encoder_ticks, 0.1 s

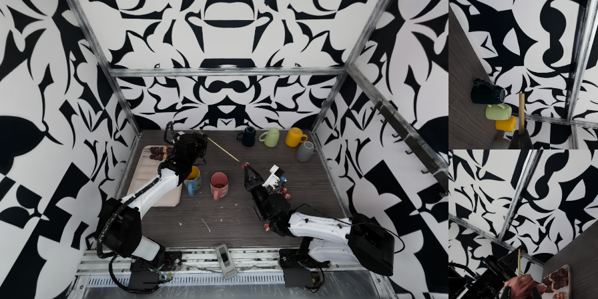R joints 57 70 25 57 36 55, 275 -67 283, 93 33 18, 30 -38 -88, 17. L joints -26 86 64 9 -7 -86, 446 108 279, 91 -33 -26, 21 -18 96, 3. Camera -128 41 909, 62 -2 -78, -2 -100 1
2694,2846,2336,2696,2461,2678,17,1757,3031,2773,2152,1969,1072,3

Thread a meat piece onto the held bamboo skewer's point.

2705,2889,2353,2726,2486,2670,14,1757,3031,2773,2152,1969,1072,0
